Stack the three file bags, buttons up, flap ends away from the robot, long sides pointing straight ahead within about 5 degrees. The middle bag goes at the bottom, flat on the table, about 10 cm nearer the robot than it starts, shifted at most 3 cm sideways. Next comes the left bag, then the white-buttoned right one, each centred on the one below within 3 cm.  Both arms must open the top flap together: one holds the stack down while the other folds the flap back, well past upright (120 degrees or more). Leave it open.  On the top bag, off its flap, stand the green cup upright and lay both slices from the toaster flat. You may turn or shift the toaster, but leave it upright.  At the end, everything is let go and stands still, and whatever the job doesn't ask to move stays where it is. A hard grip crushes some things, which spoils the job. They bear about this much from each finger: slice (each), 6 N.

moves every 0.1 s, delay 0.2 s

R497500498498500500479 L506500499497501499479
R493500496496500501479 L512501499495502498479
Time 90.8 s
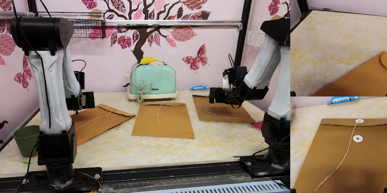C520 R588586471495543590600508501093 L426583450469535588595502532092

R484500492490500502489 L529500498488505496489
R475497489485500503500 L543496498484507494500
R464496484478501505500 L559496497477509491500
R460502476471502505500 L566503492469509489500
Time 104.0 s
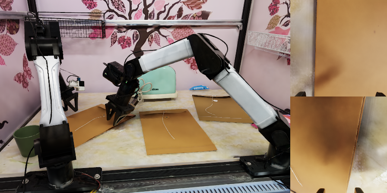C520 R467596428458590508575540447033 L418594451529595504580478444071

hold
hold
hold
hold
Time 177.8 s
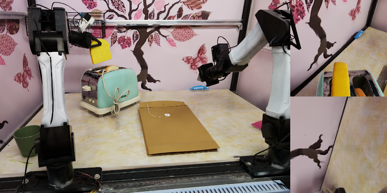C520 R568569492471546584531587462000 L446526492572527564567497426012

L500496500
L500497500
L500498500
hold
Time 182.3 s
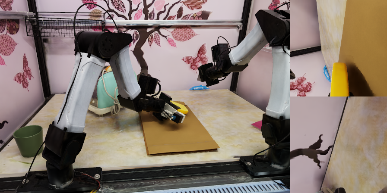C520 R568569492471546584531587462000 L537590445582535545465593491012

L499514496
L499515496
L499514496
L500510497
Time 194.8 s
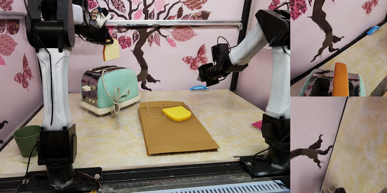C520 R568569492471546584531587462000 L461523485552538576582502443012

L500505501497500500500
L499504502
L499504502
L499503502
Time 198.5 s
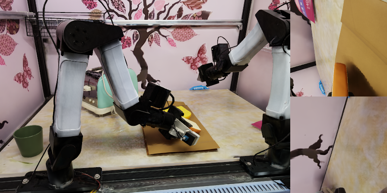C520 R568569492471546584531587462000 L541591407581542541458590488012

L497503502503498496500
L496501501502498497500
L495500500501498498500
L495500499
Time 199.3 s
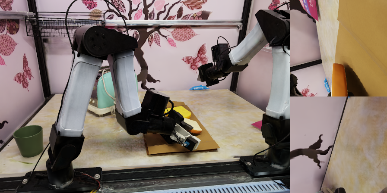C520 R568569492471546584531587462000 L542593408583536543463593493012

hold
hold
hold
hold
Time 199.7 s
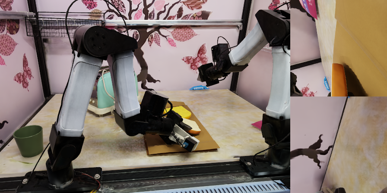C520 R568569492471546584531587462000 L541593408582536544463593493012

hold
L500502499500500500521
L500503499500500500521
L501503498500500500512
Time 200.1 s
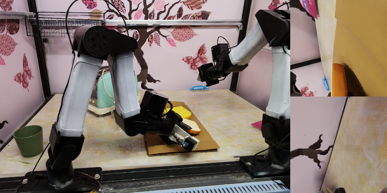C520 R568569492471546584531587462000 L541594408582536545463593492017

L502502497
L506500489
L509500482
L507487475
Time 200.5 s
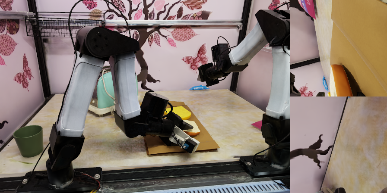C520 R568569492471546584531587462000 L541595408582536545463593492033

L502474474
L480451488497491499500
L462433502494484497500
L438446527488471497500
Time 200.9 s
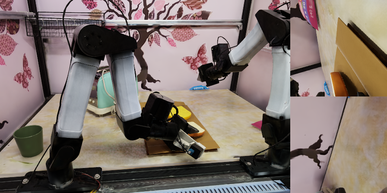C520 R568569492471546584531587462000 L544591398583536543463593493033

L421471546481461500500
L407501557474454503500
L402511557470452503500
L400505546470451497500
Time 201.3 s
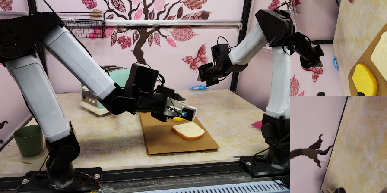C520 R568569492471546584531587462000 L528567406573529561480596478033

L400495537472449492500
L397492522474447487500
L393494511475446484500
L392499497477444481500
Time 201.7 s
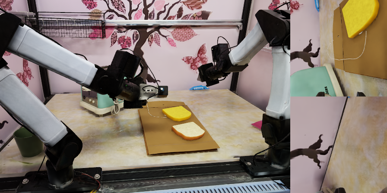C520 R568569492471546584531587462000 L501567421542545579500587451033

L393501487478443479500
L402503473481443476500
L408503464484443474500
L418505452488443472500
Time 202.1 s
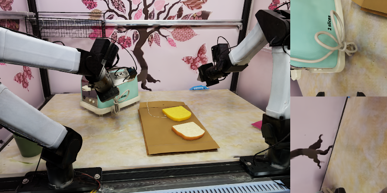C520 R568569492471546584531587462000 L464565425498560580553569450033

L425506445490443471500
L438508439494444470500
L448509436497445469500
L463511433501446469500
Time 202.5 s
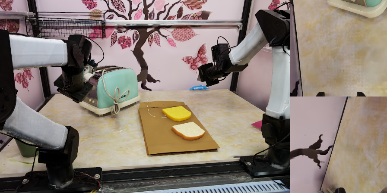C520 R568569492471546584531587462000 L435566413469572563588546491033

L473512432504447469500
L485510439505454472500
L492512446505460475500
L501510462504474481500
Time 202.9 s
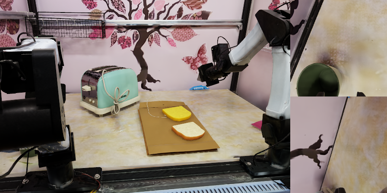C520 R568569492471546584531587462000 L419569392457580543585519549033

L506506475504484486500
L509503487502494491500
L510502494501499494500
L509500497501501496500
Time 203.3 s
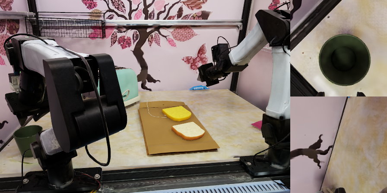C520 R568569492471546584531587462000 L415572381458585532565504575033

L507499497501502497500
L506499497
L506499496
L506498498
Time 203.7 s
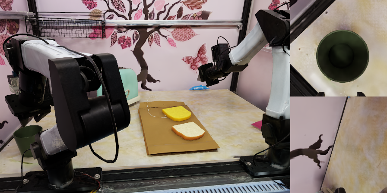C520 R568569492471546584531587462000 L416573380461586532564500577033

L504497498
L501497499
L499497500
L498496501
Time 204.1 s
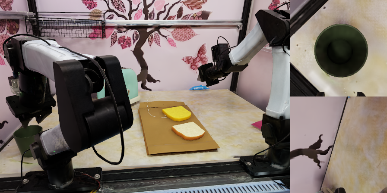C520 R568569492471546584531587462000 L418573379464587533565499576033

L498497501
L499497501
hold
hold
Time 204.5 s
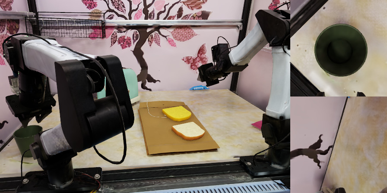C520 R568569492471546584531587462000 L418573379464587533566499575033

hold
hold
hold
L497504502500499501540
L496507503500499501540
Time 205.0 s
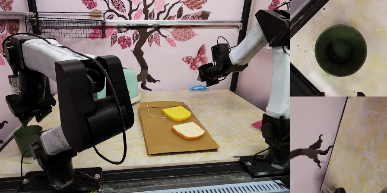C520 R568569492471546584531587462000 L418572379463587533566499575033

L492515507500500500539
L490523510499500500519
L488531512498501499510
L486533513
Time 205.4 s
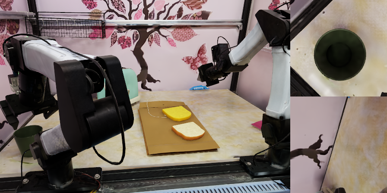C520 R568569492471546584531587462000 L417573380463586534566499575086

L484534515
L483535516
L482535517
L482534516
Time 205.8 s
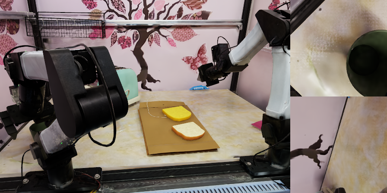C520 R568569492471546584531587462000 L413583384465588532566499575091

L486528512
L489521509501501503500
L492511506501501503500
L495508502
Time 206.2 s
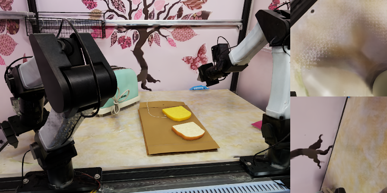C520 R568569492471546584531587462000 L409592388466588533566498575091

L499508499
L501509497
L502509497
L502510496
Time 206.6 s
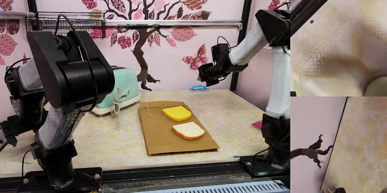C520 R568569492471546584531587462000 L407592390463586535567498574091

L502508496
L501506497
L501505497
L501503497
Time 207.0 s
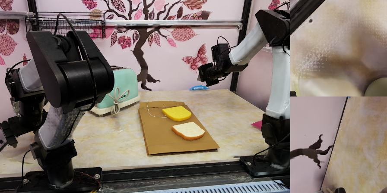C520 R568569492471546584531587462000 L407593390463586535567498574091

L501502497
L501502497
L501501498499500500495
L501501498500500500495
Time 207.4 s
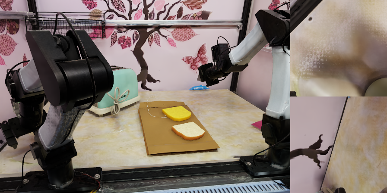C520 R568569492471546584531587462000 L407594390464587534567499574091

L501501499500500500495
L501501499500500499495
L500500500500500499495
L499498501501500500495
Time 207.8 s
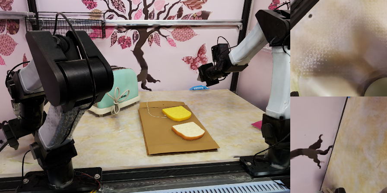C520 R568569492471546584531587462000 L408595389464587533567499574085

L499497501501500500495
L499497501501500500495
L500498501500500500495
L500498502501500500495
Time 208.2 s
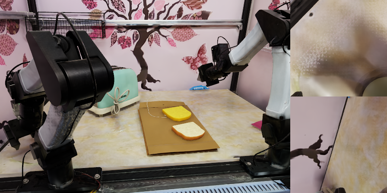C520 R568569492471546584531587462000 L408595389464587533567499574078

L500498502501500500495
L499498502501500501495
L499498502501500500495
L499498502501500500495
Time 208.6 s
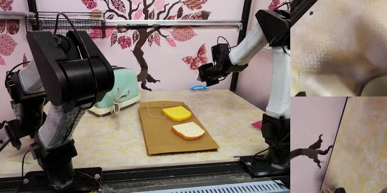C520 R568569492471546584531587462000 L408595388465588533567499574071

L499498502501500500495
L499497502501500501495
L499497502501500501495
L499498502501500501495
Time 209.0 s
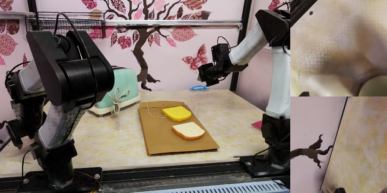C520 R568569492471546584531587462000 L408595388465588533567499574064

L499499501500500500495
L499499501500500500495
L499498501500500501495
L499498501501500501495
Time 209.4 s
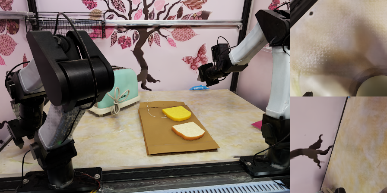C520 R568569492471546584531587462000 L408595388465588533567499574057

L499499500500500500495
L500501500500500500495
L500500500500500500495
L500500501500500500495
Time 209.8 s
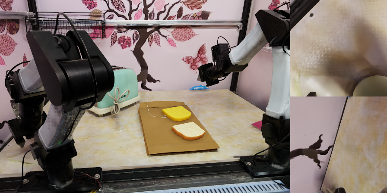C520 R568569492471546584531587462000 L408595389464587533567499574050

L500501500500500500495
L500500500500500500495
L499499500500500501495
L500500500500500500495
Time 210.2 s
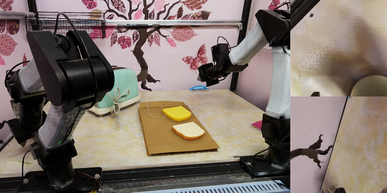C520 R568569492471546584531587462000 L408595389464587533567499574042

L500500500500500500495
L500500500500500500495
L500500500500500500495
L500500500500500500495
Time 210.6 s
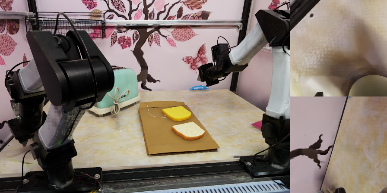C520 R568569492471546584531587462000 L408595389464587533567499574035

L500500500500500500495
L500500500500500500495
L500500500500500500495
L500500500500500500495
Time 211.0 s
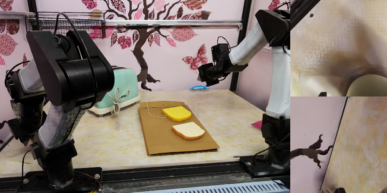C520 R568569492471546584531587462000 L408595389464587533567499574029

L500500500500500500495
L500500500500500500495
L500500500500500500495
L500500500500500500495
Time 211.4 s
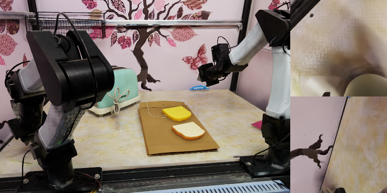C520 R568569492471546584531587462000 L408595389464587533567499574022

L500501500500500500495
L500501499500500500495
L501502499499500500495
L501503498499500499495
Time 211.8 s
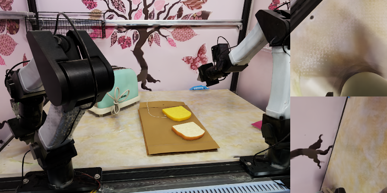C520 R568569492471546584531587462000 L407594389464587534567499574015

L502503497499500499495
L502503498499500499495
L502503498499500499508
L502504498
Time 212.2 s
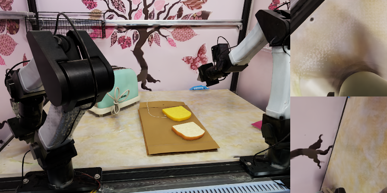C520 R568569492471546584531587462000 L407594389463587534567499574014

L501502498
L502502498
L502502498
L502502498
L502503498
L502503498
L501502498
L501502498
L501502498
L502502498
L502502498
L501502498
L501503498
L501502498
L502502499
L502502499
L501502499
L501502498499500500534
L501502498499500500534
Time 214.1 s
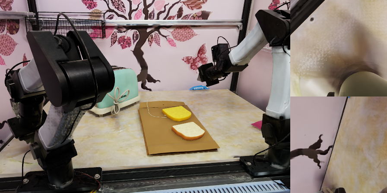C520 R568569492471546584531587462000 L407594389463586534567499574014

L499498502501500501519
L493491508504500503500
L493490509504500503500
L493490509504500503500
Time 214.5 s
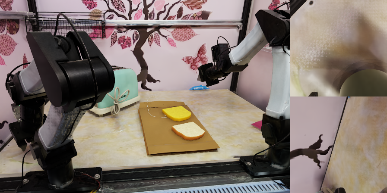C520 R568569492471546584531587462000 L409597387466589530566500575047

L492490509504500503500
L492491510504500503500
L494488508503500502500
L496485506
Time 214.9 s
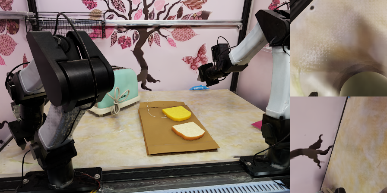C520 R568569492471546584531587462000 L408596388465588531566500575047

L497472504
L500463502
L511458497500503499500
L522457492499506498500
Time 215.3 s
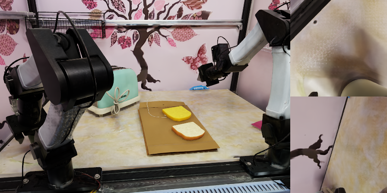C520 R568569492471546584531587462000 L406590390463587533566500575047

L537467486498510497500
L545476483496512496500
L541489483495510495500
L532495484494507495500
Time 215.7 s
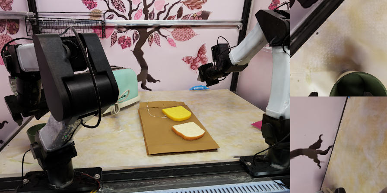C520 R568569492471546584531587462000 L410575390462584539570499571047

L518501488495503495500
L510501491496500497500
L504500494
L502498497
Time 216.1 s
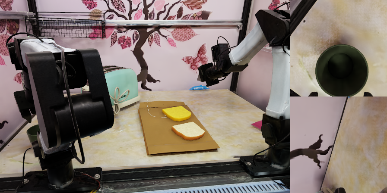C520 R568569492471546584531587462000 L419573387468586539577499564047

L501497498
L501497498
L501497499
L500498499
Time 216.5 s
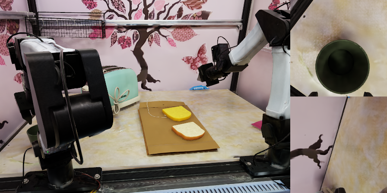C520 R568569492471546584531587462000 L420573386469587538576499564047

hold
hold
hold
L500502500500501500540
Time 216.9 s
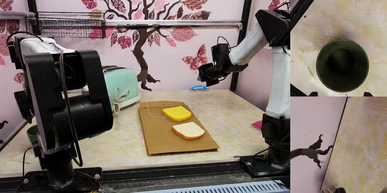C520 R568569492471546584531587462000 L420572386468587538576499565047

L501504500500501500540
L502508501501502500525
L503513501500502500505
L504519500
